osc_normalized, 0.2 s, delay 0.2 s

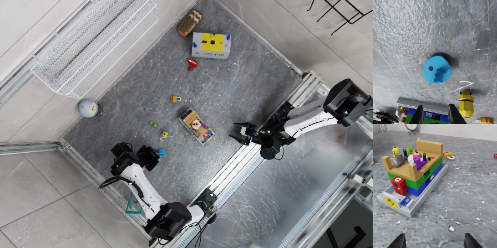R 145 -90 72, 87 37 -32, 39 -92 0, 60. L 336 248 80, -21 -36 -91, 98 -5 -20, 27. Camera 289 91 928, 5 -5 -100, -73 -68 0

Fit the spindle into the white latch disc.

[0.000, 0.000, 0.000, 0.000, 0.000, 0.000, -0.24, 0.000, 0.000, 0.000, 0.002, 0.001, 0.004, 0.45]
